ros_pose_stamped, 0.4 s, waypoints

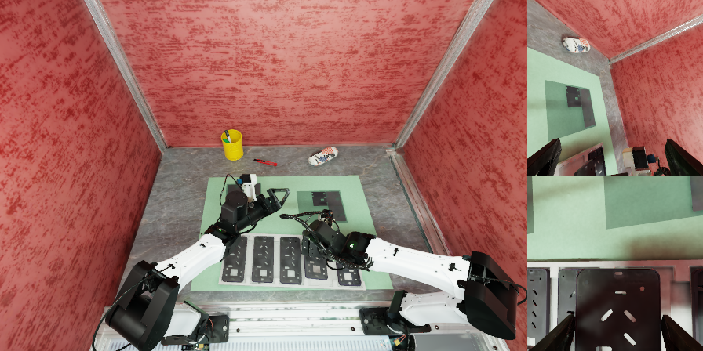R 225 -87 85, 47 16 -87, -8 -97 -22, 74. L 336 32 218, 60 -77 -21, -23 -42 88, 94. Camera -86 87 883, 61 -1 -79, -4 -100 -2
right_pose: {position: {x: 0.2246, y: -0.0866, z: 0.0848}, orientation: {x: -0.964, y: 0.066, z: -0.240, w: 0.099}}
right_gripper: {position: 0.0738}
left_pose: {position: {x: 0.3361, y: 0.0325, z: 0.2183}, orientation: {x: 0.772, y: 0.081, z: 0.334, w: 0.534}}
left_gripper: {position: 0.0939}

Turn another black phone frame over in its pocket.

right_pose: {position: {x: 0.2252, y: -0.1037, z: 0.0498}, orientation: {x: -0.963, y: 0.051, z: -0.264, w: 0.024}}
right_gripper: {position: 0.0670}
left_pose: {position: {x: 0.3383, y: 0.0377, z: 0.2230}, orientation: {x: 0.768, y: 0.086, z: 0.345, w: 0.532}}
left_gripper: {position: 0.0948}
